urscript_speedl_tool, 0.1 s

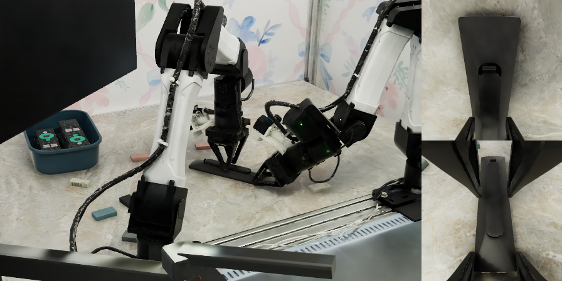R 121 623 1229, -69 62 37, 47 0 88, 43. L 49 604 1267, 4 100 -2, 47 -1 88, 29. Camera 639, 1 40 92, 100 -1 0

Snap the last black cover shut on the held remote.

speedl(in_tool([0.000, 0.000, 0.000, 0.00, 0.00, 0.00]), a=5) # right
rq_move(163) # right
speedl(in_tool([0.001, 0.008, -0.029, -0.08, 0.00, 0.00]), a=5) # left
rq_move(170) # left
